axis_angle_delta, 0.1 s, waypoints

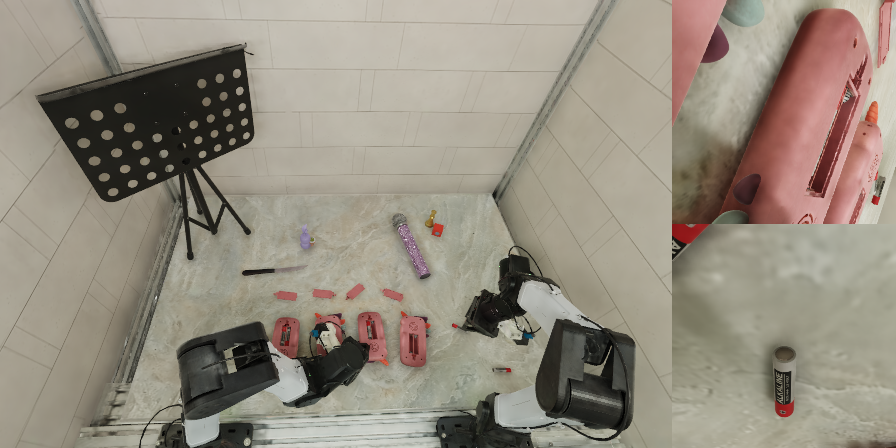R 250 -328 61, 14 24 -96, -86 51 0, 27. L 194 -54 32, 57 -60 -56, 40 -40 83, 0. Camera -106 53 902, 63 -4 -78, -3 -100 3

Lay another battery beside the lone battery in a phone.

right position: 0.0 -0.2 -2.7; rotation: 0.15 0.40 -0.91 0.7; gripper: 2.8
left position: 0.0 0.2 -0.3; rotation: 0.96 0.21 -0.16 1.6
